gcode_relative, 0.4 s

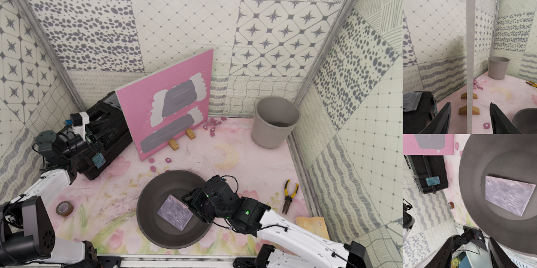R 168 -31 185, 33 70 -64, -34 -54 -77, 46. L 399 259 304, 65 -76 7, -76 -65 0, 52. Camera -104 -54 903, 62 -2 -78, 0 -100 3

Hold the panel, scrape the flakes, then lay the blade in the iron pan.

T1 G91 G1 X-0.6 Y0.2 Z-2.0 A-0.2 B0.1 C0.0 S47.3
T2 G91 G1 X0.0 Y0.0 Z0.0 A0.0 B0.0 C0.0 S52.6
